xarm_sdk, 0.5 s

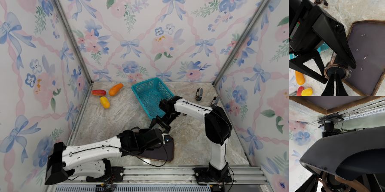R 174 37 177, -66 70 -29, -72 -70 -5, 67. L 160 52 191, 58 -36 -73, -81 -12 -58, 5. Camera -125 106 871, 63 -2 -77, 0 -100 2
right.set_servo_cartesian([173.6, 37.0, 176.9, -170.9, 72.9, -37.2])
right.set_gripper_position(611)
left.set_servo_cartesian([159.5, 51.5, 191.0, -141.9, -21.0, -97.2])
left.set_gripper_position(44)

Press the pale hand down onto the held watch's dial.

right.set_servo_cartesian([172.7, 37.5, 175.2, -173.0, 73.1, -39.2])
right.set_gripper_position(565)
left.set_servo_cartesian([160.7, 49.4, 186.8, -142.0, -20.4, -97.1])
left.set_gripper_position(0)
